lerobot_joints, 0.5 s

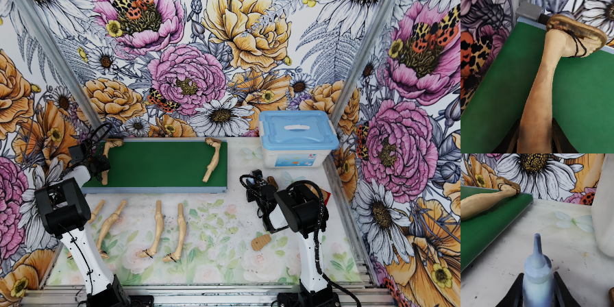R joints 18 125 41 70 0 1, 466 -146 42, 92 32 -23, 32 -95 0, 29. L joints 25 132 96 -8 10 0, 560 531 63, 73 14 -67, 30 -95 13, 32. Camera -104 -49 901, 65 -1 -76, -1 -100 0
{"right_j1.pos": 17.9, "right_j2.pos": 125.0, "right_j3.pos": 40.8, "right_j4.pos": 70.5, "right_j5.pos": -0.1, "right_j6.pos": 0.7, "right_grip.pos": 31, "left_j1.pos": 25.2, "left_j2.pos": 131.8, "left_j3.pos": 96.1, "left_j4.pos": -7.7, "left_j5.pos": 9.9, "left_j6.pos": -0.4, "left_grip.pos": 34}

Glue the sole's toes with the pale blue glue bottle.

{"right_j1.pos": 17.9, "right_j2.pos": 124.8, "right_j3.pos": 40.8, "right_j4.pos": 69.7, "right_j5.pos": -0.1, "right_j6.pos": 0.8, "right_grip.pos": 59, "left_j1.pos": 25.1, "left_j2.pos": 131.8, "left_j3.pos": 96.1, "left_j4.pos": -7.5, "left_j5.pos": 9.8, "left_j6.pos": -0.5, "left_grip.pos": 61}
